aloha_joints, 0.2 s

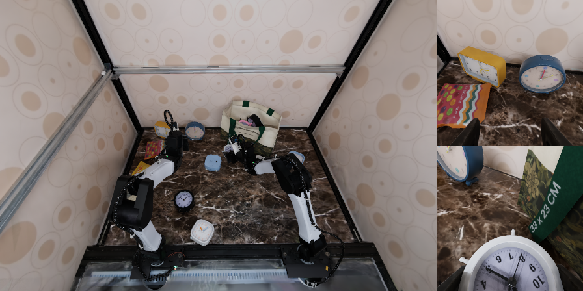R joints 27 134 78 31 -3 -5, 539 -22 38, 78 45 -43, 53 -85 6, 85. L joints -11 97 60 11 -18 -8, 494 261 190, 90 14 -41, 15 -99 0, 59. Camera -123 68 882, 64 -2 -77, -1 -100 1
[-0.193, 1.690, 1.042, 0.199, -0.314, -0.145, 0.62, 0.477, 2.344, 1.359, 0.543, -0.052, -0.094, 0.91]

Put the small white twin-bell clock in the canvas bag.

[-0.192, 1.690, 1.042, 0.199, -0.312, -0.145, 0.64, 0.484, 2.296, 1.347, 0.503, -0.047, -0.089, 0.48]
